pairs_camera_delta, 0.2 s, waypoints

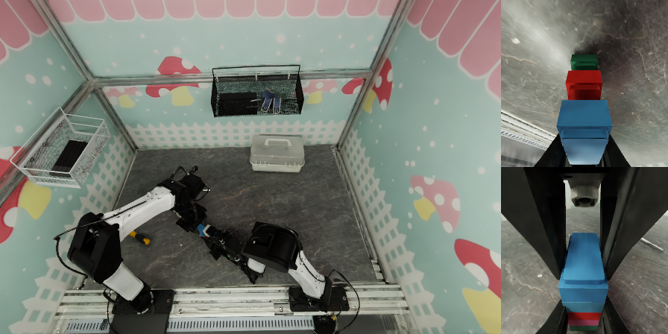R -175 273 861, -80 -30 52, 57 -65 50, 31. L -196 238 839, 22 70 68, 57 -66 49, 31. Camera 898, -1 -62 -79

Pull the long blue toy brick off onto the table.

R: position x=-1 y=+2 z=+2 rotation rx=+0.0 ry=-0.3 rz=-0.4 grip=-31 | L: position x=+0 y=-4 z=-5 grip=-31
